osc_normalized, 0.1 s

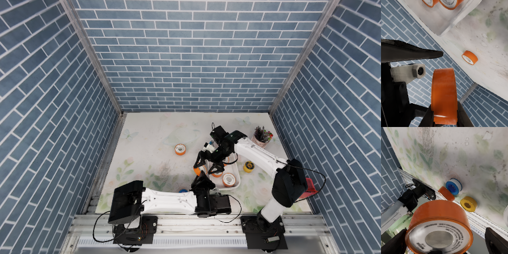R 214 -19 165, -31 64 -71, -4 -75 -66, 93. L 183 -6 172, 92 0 -39, -30 66 -69, 26. Camera -115 50 901, 63 -1 -78, 0 -100 1

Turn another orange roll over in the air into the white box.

[0.000, 0.000, 0.000, 0.000, 0.000, 0.000, -1.00, 0.000, 0.004, -0.003, 0.006, 0.002, 0.001, 1.00]
